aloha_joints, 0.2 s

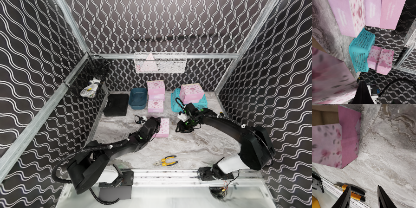R joints 27 90 62 -50 -23 24, 251 -107 102, 0 44 -90, 8 -90 -44, 40. L joints -47 84 36 27 -17 -102, 324 32 163, 82 -45 -34, 35 -8 93, 0. Camera -60 72 799, 63 -3 -78, -5 -100 0
[-0.822, 1.459, 0.629, 0.469, -0.293, -1.781, 0.00, 0.465, 1.563, 1.080, -0.867, -0.398, 0.424, 0.43]

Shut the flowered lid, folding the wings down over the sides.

[-0.815, 1.481, 0.653, 0.470, -0.289, -1.784, 0.00, 0.465, 1.563, 1.080, -0.867, -0.398, 0.424, 0.43]
